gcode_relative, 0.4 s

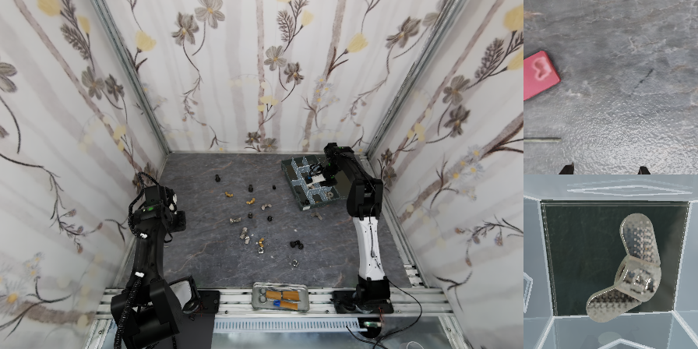R 508 -242 21, 3 17 -99, 96 28 8, 15. L 237 376 137, 37 5 -93, 17 -98 1, 40. Camera -130 69 884, 63 -1 -77, 0 -100 2

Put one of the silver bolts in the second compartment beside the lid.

T1 G91 G1 X3.4 Y3.2 Z7.8 A1.8 B-4.4 C0.1 S0.0
T2 G91 G1 X0.0 Y0.0 Z0.0 A0.0 B0.0 C0.0 S40.1
